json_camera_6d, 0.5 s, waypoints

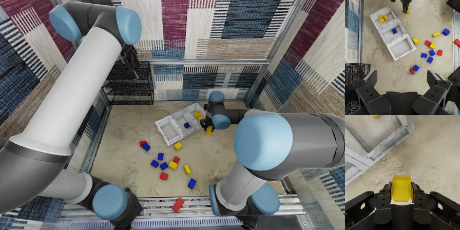R 239 95 951, 5 66 75, 99 5 -11, 30. L -152 -189 626, 28 60 75, 2 77 -63, 85. Camera 884, -1 -63 -77
{"right": {"position": [0.239, 0.095, 0.951], "rotation": [0.112, -0.752, 0.649, 0.992, 0.051, -0.112], "gripper": 0.030}, "left": {"position": [-0.152, -0.189, 0.626], "rotation": [0.958, -0.198, -0.206, 0.024, 0.773, -0.634], "gripper": 0.085}}

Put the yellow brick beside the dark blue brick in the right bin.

{"right": {"position": [0.192, -0.017, 0.986], "rotation": [0.800, -0.460, 0.385, 0.590, 0.483, -0.648], "gripper": 0.000}, "left": {"position": [-0.152, -0.189, 0.626], "rotation": [0.958, -0.198, -0.206, 0.024, 0.773, -0.634], "gripper": 0.085}}
